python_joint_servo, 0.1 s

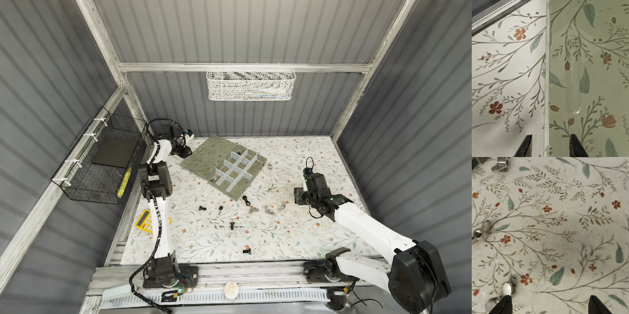R joints 18 65 35 -22 12 14, 294 -242 115, 63 0 -77, 1 -100 0, 58. L joints 8 149 131 -45 25 37, 605 312 51, 46 -36 -81, -59 -81 2, 29. Camera -118 68 880, 63 -2 -77, -3 -100 0
right.servo_j([0.307, 1.131, 0.618, -0.384, 0.202, 0.238])
right.gripper.move(0.058)
left.servo_j([0.136, 2.592, 2.283, -0.789, 0.435, 0.642])
left.gripper.move(0.029)

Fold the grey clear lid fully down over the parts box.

left.servo_j([0.133, 2.603, 2.295, -0.752, 0.462, 0.643])
left.gripper.move(0.028)
